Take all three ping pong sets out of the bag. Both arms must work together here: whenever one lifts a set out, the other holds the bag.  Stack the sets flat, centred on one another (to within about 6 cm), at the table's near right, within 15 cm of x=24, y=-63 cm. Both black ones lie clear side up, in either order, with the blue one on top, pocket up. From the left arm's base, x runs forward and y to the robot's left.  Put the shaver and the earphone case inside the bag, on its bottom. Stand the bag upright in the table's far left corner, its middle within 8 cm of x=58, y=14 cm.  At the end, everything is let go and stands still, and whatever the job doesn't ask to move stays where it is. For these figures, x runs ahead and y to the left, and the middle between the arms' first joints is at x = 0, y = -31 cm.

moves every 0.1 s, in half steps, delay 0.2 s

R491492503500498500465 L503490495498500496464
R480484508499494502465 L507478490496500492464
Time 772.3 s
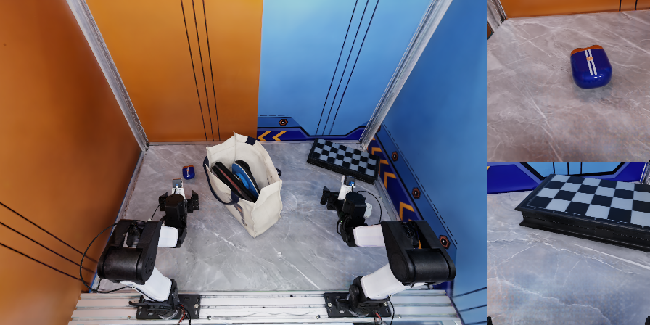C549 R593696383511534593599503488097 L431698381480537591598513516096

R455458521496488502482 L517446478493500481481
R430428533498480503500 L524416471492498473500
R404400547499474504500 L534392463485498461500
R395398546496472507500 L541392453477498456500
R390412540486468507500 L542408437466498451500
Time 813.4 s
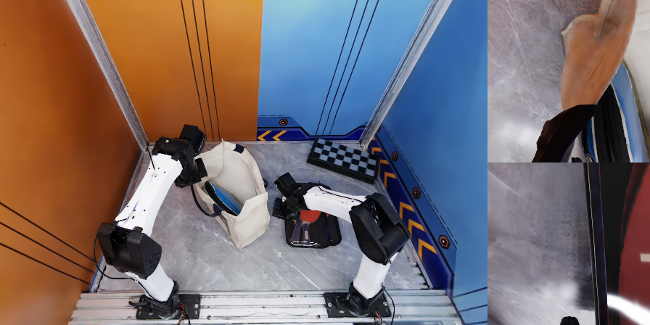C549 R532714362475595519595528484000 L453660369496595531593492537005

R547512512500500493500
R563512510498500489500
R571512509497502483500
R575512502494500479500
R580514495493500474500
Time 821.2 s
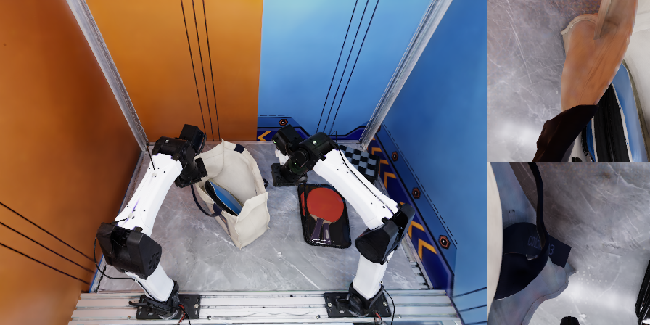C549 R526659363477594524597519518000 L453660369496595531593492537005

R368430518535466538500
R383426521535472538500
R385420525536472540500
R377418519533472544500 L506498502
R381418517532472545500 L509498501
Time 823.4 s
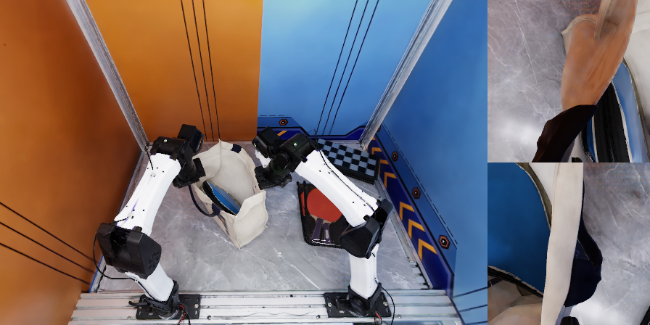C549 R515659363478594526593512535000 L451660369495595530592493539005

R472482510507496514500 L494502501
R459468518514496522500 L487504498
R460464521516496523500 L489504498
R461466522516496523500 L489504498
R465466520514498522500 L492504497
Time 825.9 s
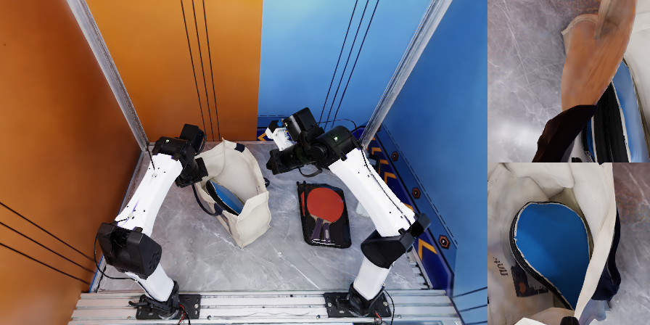C549 R515636365446577535580533550000 L454660369497595532593491537005

R445556514493504488500
R438556517495506489500
R457554517496508488500
R471554519496510488500
R480550523497512486500
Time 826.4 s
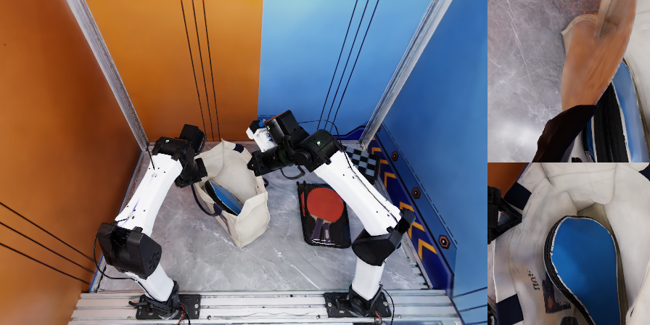C549 R499635363438571533573536558000 L453660369496595531593492537005

R479552524496512485500
R480558523494510484500
R487560523493512481500
R498560521493512481500
R501556520493512481500
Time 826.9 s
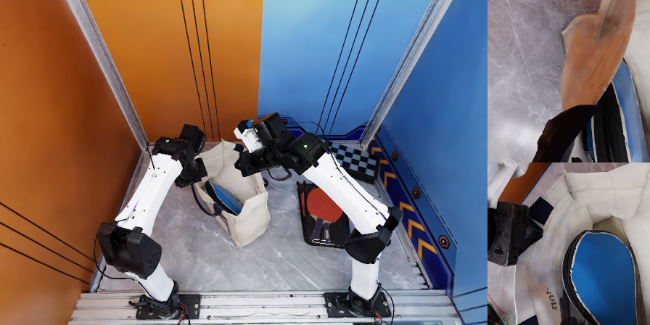C549 R491635363434567534570538560000 L453660369496595531593492537005

R502558518493512481500
R500560522493512481500
R498562521492512480500
R503562521493512478500
R511562519493514478500
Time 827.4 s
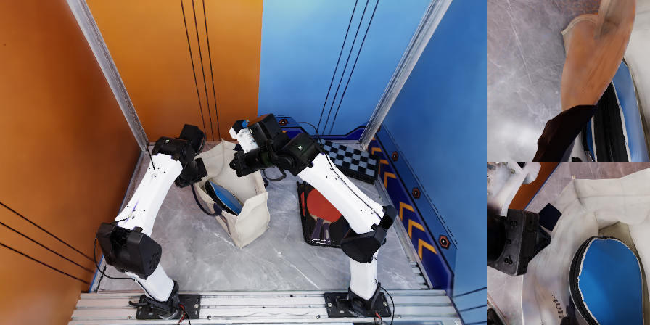C549 R487634364433565534569539562000 L453660369496595531593492537005

R517564518491514477500
R519564518491514477500
R521564519491514477500
R521564519491514477500
R519562515490512479500
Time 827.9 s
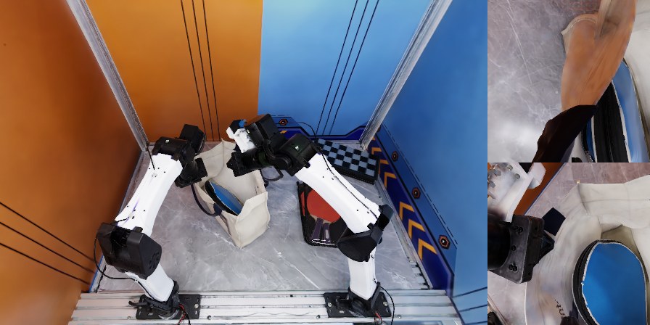C549 R485634364432565535569538562000 L453660369496595531593492537005

R518556509489508481500
R515542503491506484500
R513522499496502492500
R508504498
R506492499
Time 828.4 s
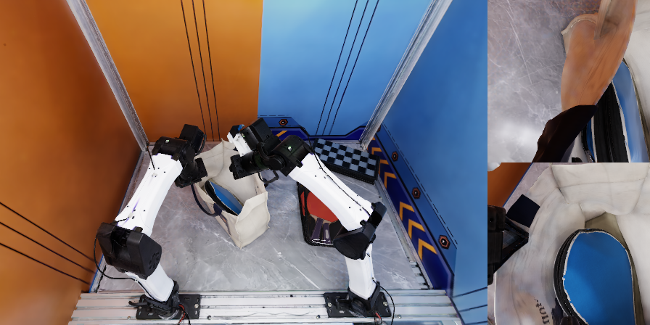C549 R487642366441572535575534557000 L453660369496595531593492537005

R503478499
R501476498504500505500
R499476497
R499478497
R501482498
R501486498
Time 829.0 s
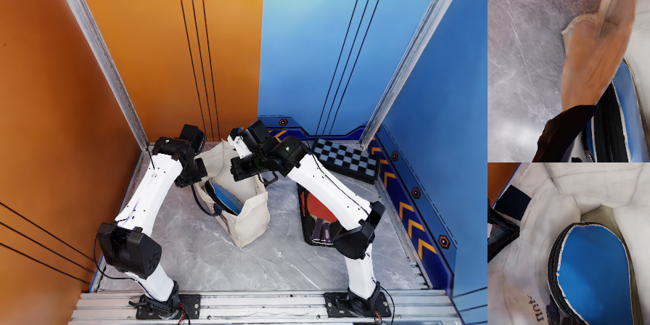C549 R488644366442574535576533556000 L453660369496595531593492537005

R501488498
R501488498
R501492498
R501494498
hold
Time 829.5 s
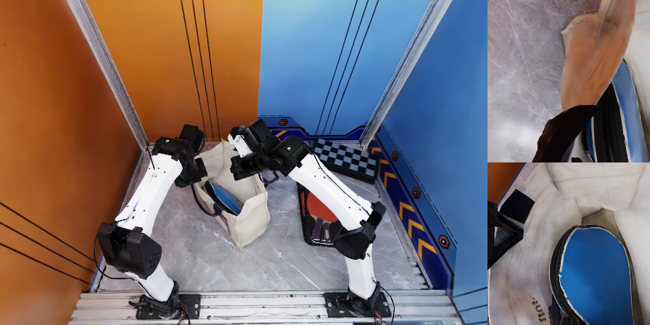C549 R488643366441573535576534556000 L453660369496595531593492537005

hold
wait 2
R498510496497498498540
R498520492494496494540
R497548479486490488540
R497574472477484480540
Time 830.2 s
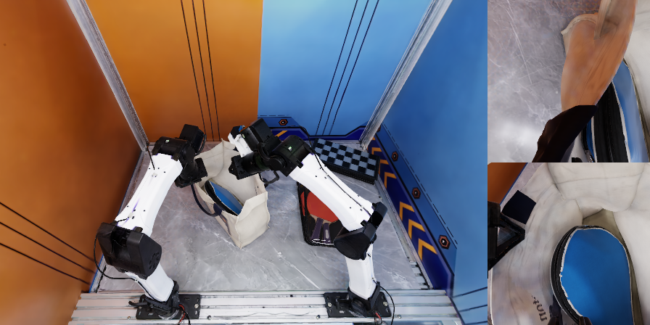C549 R488642366441573535575534556026 L453660369496595531593492537005

R494602465472480474538
R491624463468474469519
R488626468468476469500
R487636470467474466500
R487634470469472467500
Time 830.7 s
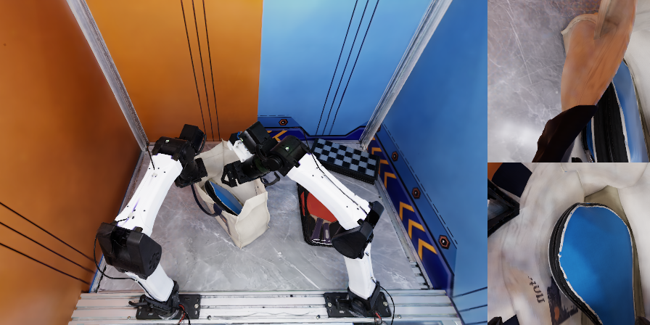C549 R489649362445580525574534558084 L453660369496595531593492537005

R488620471471472471500
R490622472471470471500
R490624472470470473500
R493616474473474475500
R497622472475478476500
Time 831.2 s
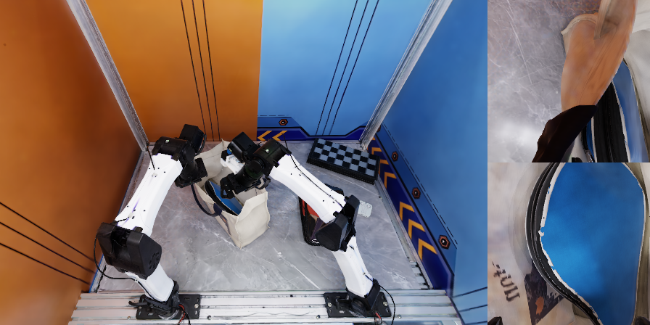C549 R487666360455589507572531562084 L453660369496595531593492537005

R499624473477480477500
R499602476481484482500
R493610481486486486500
R492618483487490487500
R493614486491492489500
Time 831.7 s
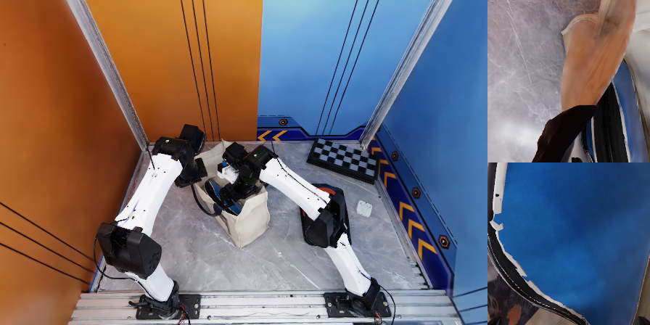C549 R487680358463593496569530566084 L453660369496595531593492537005

R492592490494492494500
R496558502501496496500
R504536512504502493500
R517518525512510489500
R527508532517516485500
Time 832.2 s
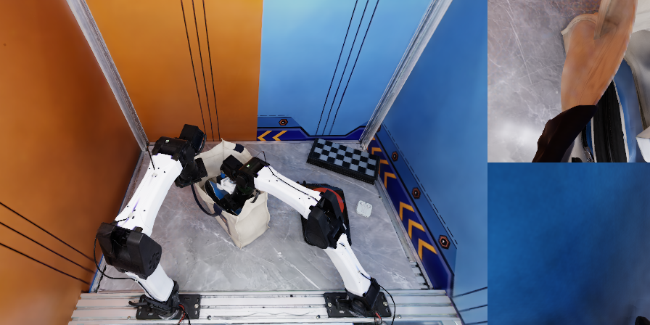C549 R486693356467594492569530566084 L453660369496595531593492537005

R531494537527524482500
R533480537532530478500
R530472534535534480500
R525470531534534482500 L498500496
R519476522529528486500 L498500496
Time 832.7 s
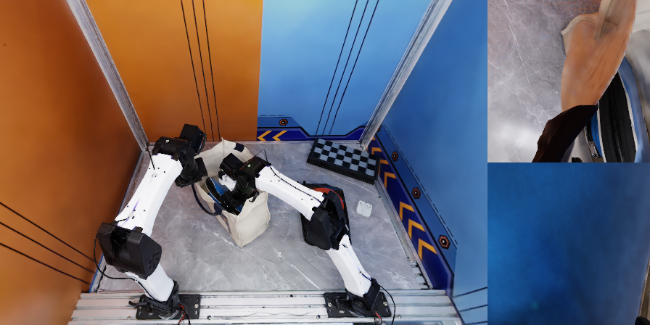C549 R488690361472596507576518562084 L453660370496595532593491537005

R517484518522522488500 L498500496
R513492516514516490500 L498500496
R513498513509510494500
R512502511506506494500
R510506507503504495500
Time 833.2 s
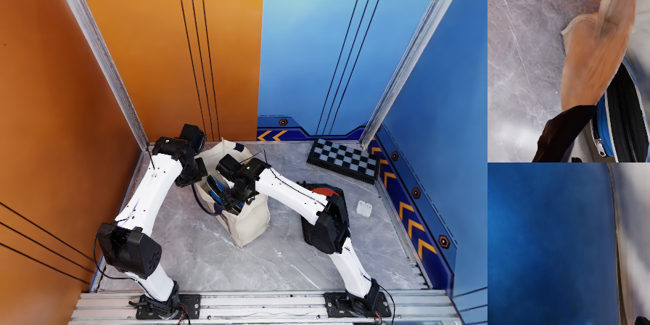C549 R490686364479595523584505554084 L453660370496595532593491537005

R510506507503504495500
R508506506503504495500
R509506504503504495500
R508506503
R506508502
R504510501
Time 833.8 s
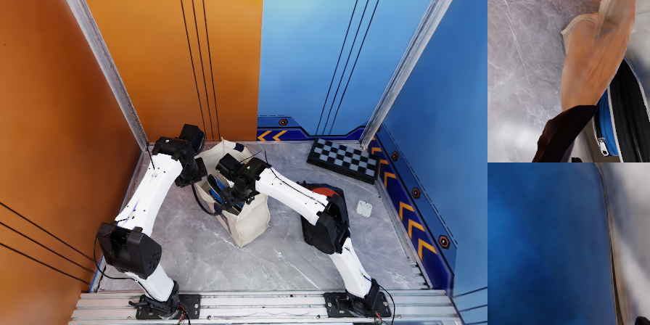C549 R490685365480595525585504552084 L453660370496595532593491537005

R504510501
R504510498
R504508498
R503506499
hold
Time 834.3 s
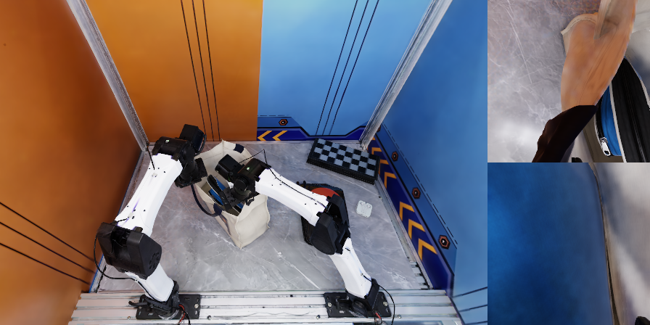C549 R490685365481595526585503552084 L453660369496595531593492537005

hold
hold
R502500501499498502460
R502500501500496500460
R505498503500494500460
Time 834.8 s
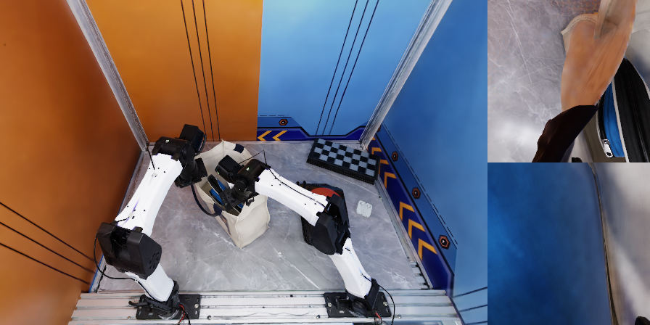C549 R491686365482595526586502552075 L453660369496595531593492537005

R507498504499492502460
R508498506501490503464 L501498506
R497500493496488507480 L503496509
R492498490497488505484 L502496508
R492496490495490504484 L502496508
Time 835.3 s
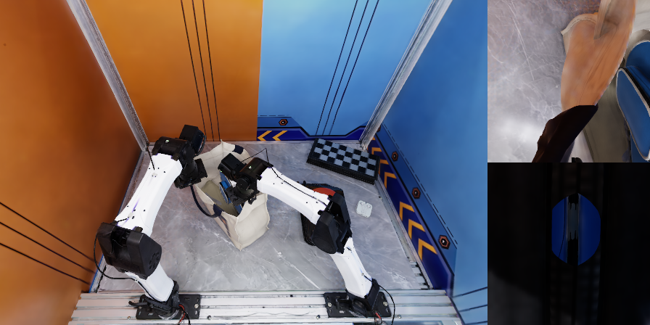C549 R493686367484595528585499552016 L453660368496595530592493538005

R491482492494492506484 L502496508
R490468493493492507490 L503496507
R485430497494492516490 L503496507
R476404501496494521490 L499498504
R474380502499496533490 L495504497
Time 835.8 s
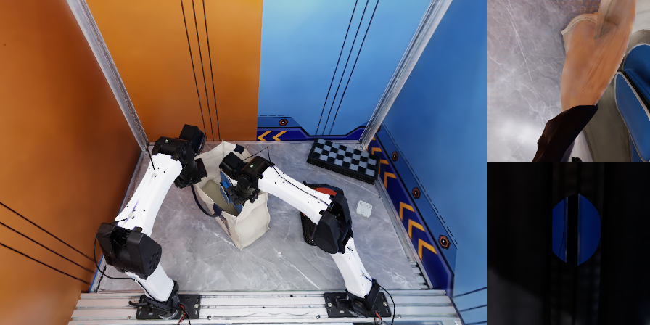C549 R494683366482595527585501553016 L453660369497595531593491537005

R478368497502496540490 L494506491
R490370493502498544490 L494506491
R494362494502500552490 L494506491
R501350496502502559490 L493506493
R503328499505504565490 L494506494
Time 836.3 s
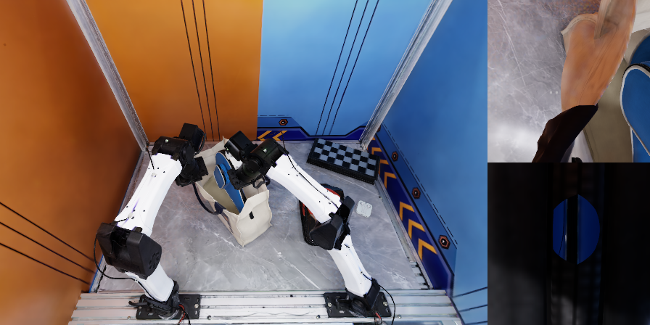C549 R492664369467590529584514552016 L454659370499594533593489536005

R495346497508500556490 L495504497
R497350501508502556490 L495504497
R503362502503504557490 L497504498
R514374507495508559490 L499504497
R526372519492514559490 L502504497
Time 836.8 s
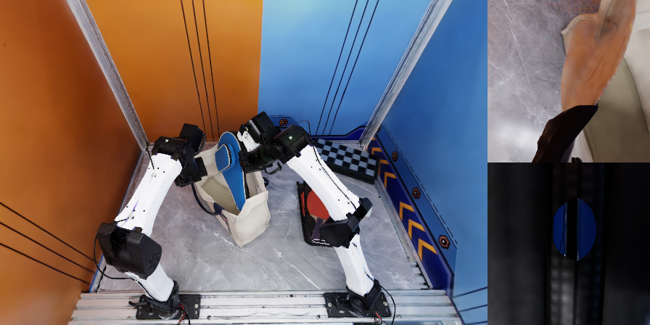C549 R496646372450580532583534545016 L453659370496595532593491537005

R531376525491516561490 L502504497
R529384524489516560490 L501504496
R533414519482514555490 L499504497
R537424517482512553490 L501504498
R545430501488508550490
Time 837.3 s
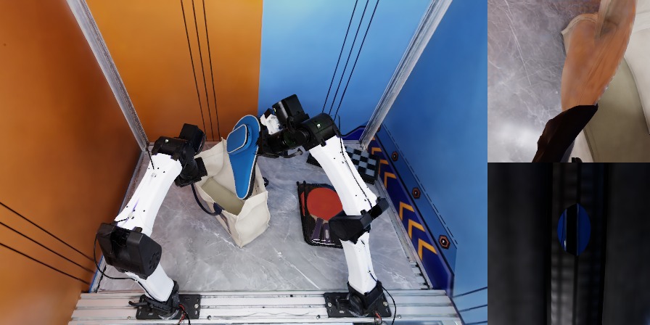C549 R507635379438571533578558523016 L453660369496595532593491537005

R559434494496508545490
R550438490505506539490
R549440487511504534490 L502498504
R544446484514498533490 L503498507
R547450476516494534490 L503498507
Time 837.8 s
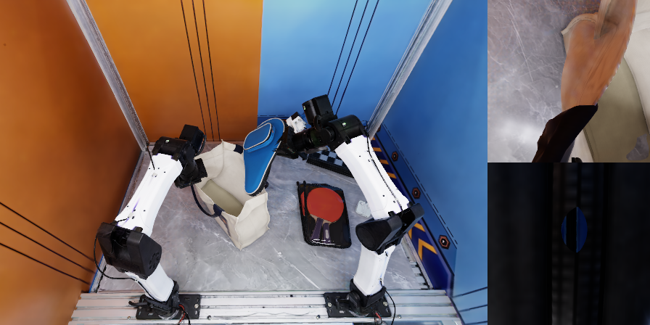C549 R522635379431566531569572500016 L453660368496595530593492537005

R529444478519492529490 L501498506
R529438478523492530490
R532440478525490531490
R544450469519490532490
R533448476521490526490
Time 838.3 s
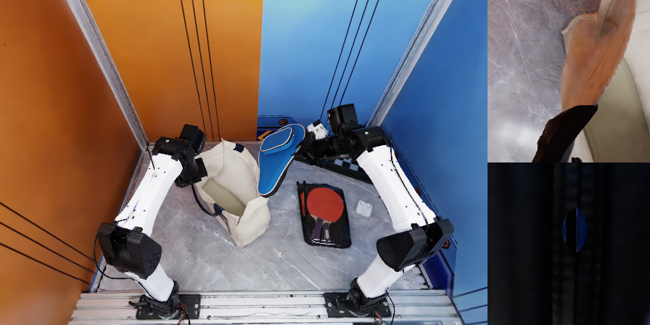C549 R536638375429562534563577491016 L453660369496595531593491537005

R538456475521490523490
R547468473518492519490 L494498501
R555474467516490523490 L494498501
R534464470520488521490
R529460464519484522490
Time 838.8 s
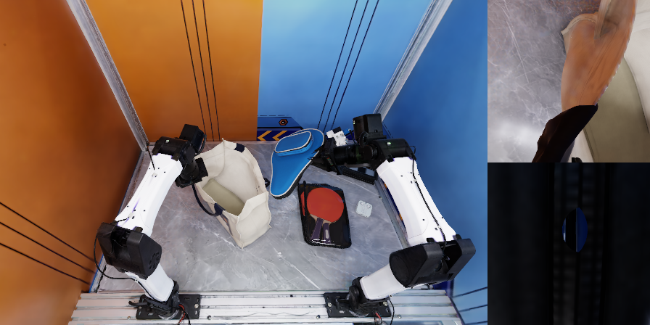C549 R550638372426556538555582485016 L454660369497595531593491537005

R532462459519484525490
R543470454517484525490
R527470463516484523490
R519482464519482522490
R514494464521480523490
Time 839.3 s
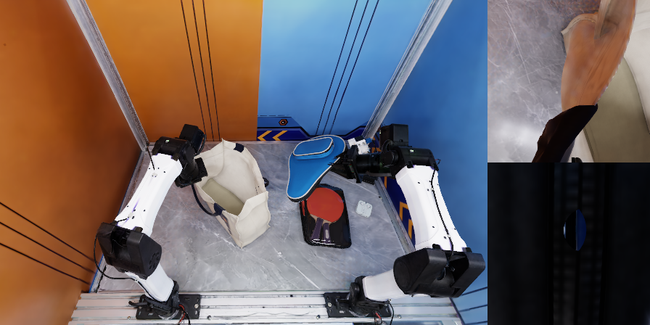C549 R565641368427553543549585480016 L453660369497595531593491537005

R520504463519482525490
R522514471521484523490
R511522476524482521490
R503528478526482522490
R494506484527482520490
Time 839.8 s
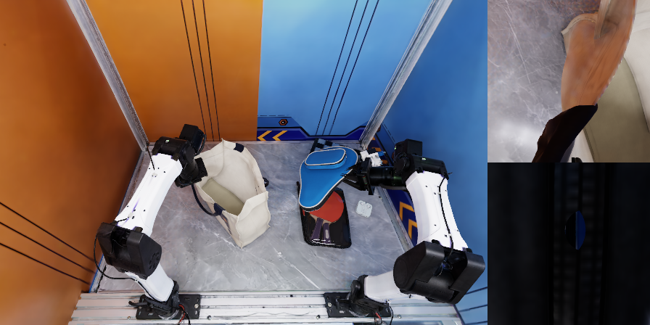C549 R574650363425551542546586477016 L453660369497595531593491537005

R496504492530484520490
R499508497533486522490
R505530496529488524490
R500518500526488522490
R503520507528488523490
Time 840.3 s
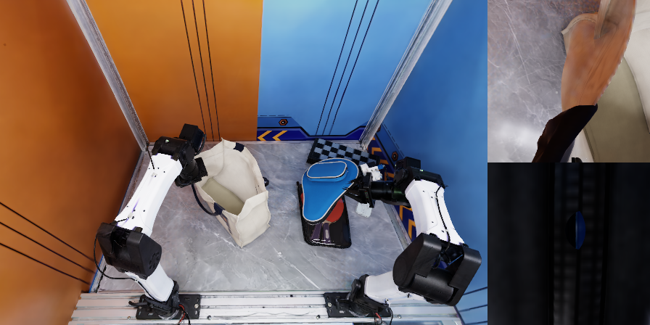C549 R578663359423549541545587480016 L453660369497595532593491537005

R504524508529490524490
R509538504528492526490
R503520507525494524490
R501518510528494526490
R499522512529496529490
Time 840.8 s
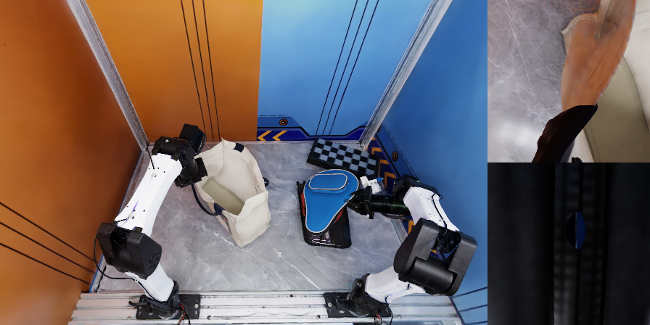C549 R583677357421547539544588483016 L453660369497595531593491537005

R501522510525498531490
R498526511523500534490
R496516514524500535490
R493510514524502535490
R491500513521502530490
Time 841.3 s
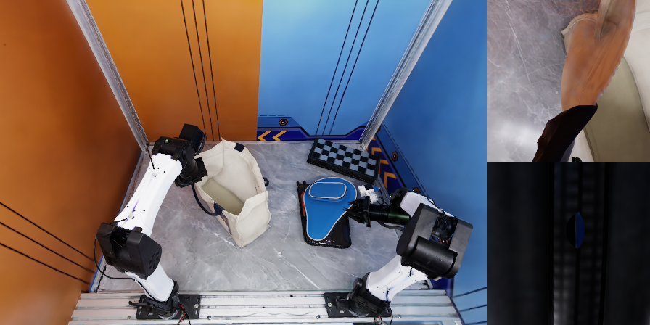C549 R585689356418541539539591487016 L453660369497595531593491537005

R492498509518504527490
R494500508515504524490
R494502508511504527490
R496502507509504526490
R497502505507504522490
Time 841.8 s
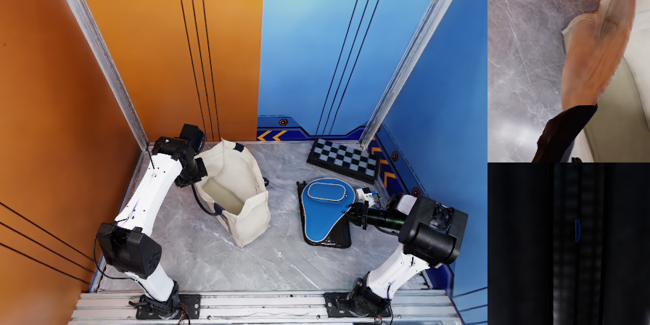C549 R585694357414531540531595494016 L453660369497595531593491537005

R497498505505504518490
R497500505505504518490
R498504503503504517490
R498504503502504518490
R498500503503504514490
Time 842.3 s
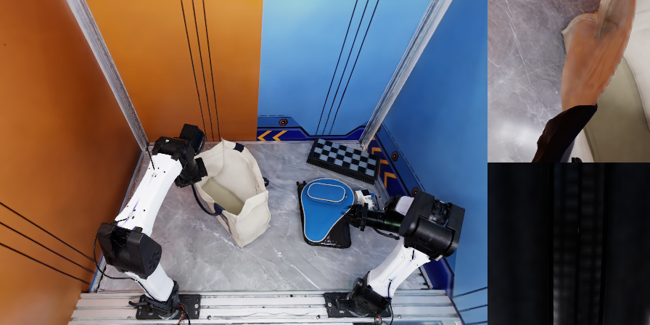C549 R585697357412525541526596496016 L453660369497595531593491537005

R498498503502504511490
R496496502502504511490
R498496503502504511490
R498496503502504511490
R496496502501504510490
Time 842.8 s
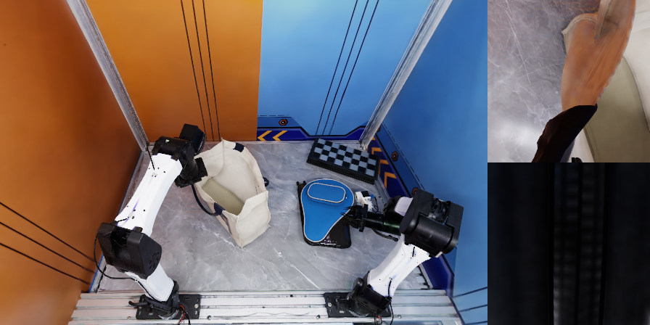C549 R585698357412523542524597496016 L453660369497595531593491537005

R496494502502502508490
R499492502501502506490
R499492502501502506490
R499492502
R499492502
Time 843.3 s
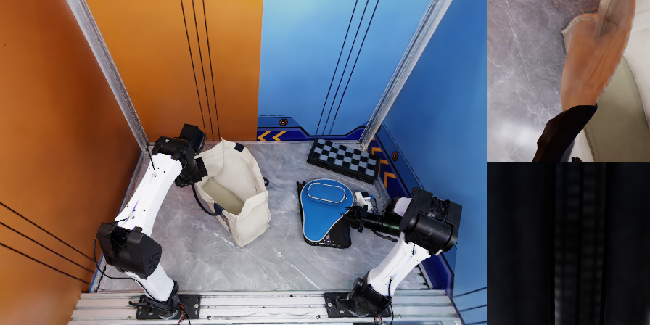C549 R585698357412520542521598497016 L453660369497595531593491537005

R499492502
R499494502
R499494502499502502536 L500500500500500500540
R499494502499502502536 L500500500500500500540
R502496501497500493527 L501500498500500500540
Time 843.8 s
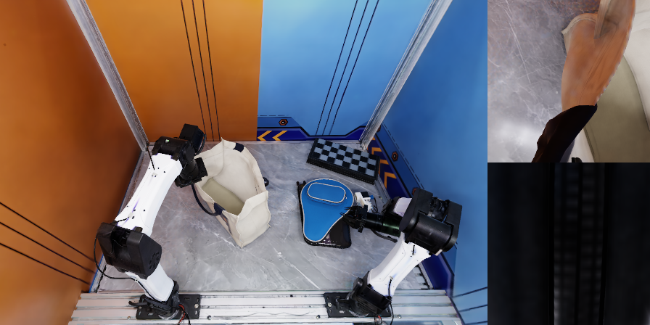C549 R585698357412520543521598497020 L453660369497595531593491537011

R504498498495500482500 L501500496500500500540
R507498497496498466500 L497480491504500501535
R512500496496498452500 L496458485510502499516
R527508499495498442500 L493432478517502499500
R539518499492498437500 L486412471522502500500
